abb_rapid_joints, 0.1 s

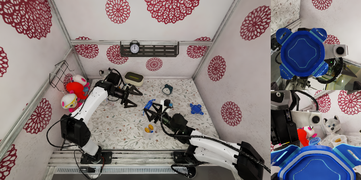R joints 49 57 23 35 3 25, 228 -38 283, 67 74 6, 69 -60 -40, 85. L joints -21 92 88 -61 73 -41, 251 38 329, -22 -94 -28, 18 -32 93, 93. Camera -130 53 879, 64 0 -77, 0 -100 0
T_ROB_R: MoveAbsJ [48.9,57.0,23.1,34.9,2.8,24.9], vmax, fine, tool0;
T_ROB_R: g_MoveTo 85.0;
T_ROB_L: MoveAbsJ [-21.3,92.4,87.6,-60.7,73.0,-40.9], vmax, fine, tool0;
T_ROB_L: g_MoveTo 92.7;

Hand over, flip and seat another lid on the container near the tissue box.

T_ROB_R: MoveAbsJ [49.6,55.0,22.2,40.3,2.6,23.4], vmax, fine, tool0;
T_ROB_R: g_MoveTo 74.9;
T_ROB_L: MoveAbsJ [-21.9,93.6,87.0,-61.3,76.0,-42.2], vmax, fine, tool0;
T_ROB_L: g_MoveTo 93.0;
